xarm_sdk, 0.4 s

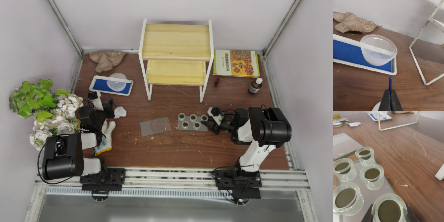R 283 -175 25, 45 82 -35, 87 -49 -1, 34. L 342 298 98, 92 -23 -31, -12 -94 32, 2. Camera -146 -8 949, 46 3 -89, 2 -100 -2
right.set_servo_cartesian([282.7, -175.4, 25.4, -177.7, -69.4, 58.7])
right.set_gripper_position(310)
left.set_servo_cartesian([341.9, 297.5, 98.1, 133.8, -63.4, 35.5])
left.set_gripper_position(21)

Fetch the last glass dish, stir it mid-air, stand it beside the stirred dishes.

right.set_servo_cartesian([282.4, -175.4, 25.2, -178.0, -69.4, 59.0])
right.set_gripper_position(446)
left.set_servo_cartesian([341.9, 297.5, 98.3, 133.8, -63.4, 35.5])
left.set_gripper_position(0)
